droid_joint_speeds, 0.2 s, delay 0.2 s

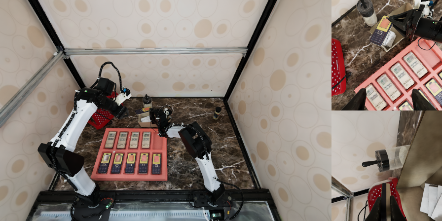R joints 36 128 78 35 9 98, 516 34 117, 87 42 -25, -27 -1 -96, 14. L joints -14 100 111 -74 11 22, 379 170 269, 37 -30 -88, -64 -77 -1, 64. Camera -129 -55 885, 64 -1 -77, -1 -100 0

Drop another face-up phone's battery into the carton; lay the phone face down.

[-0.01, 0.00, 0.00, 0.08, -0.07, -0.16, 1.00, 0.00, 0.00, 0.00, 0.00, 0.00, 0.00, 0.32]
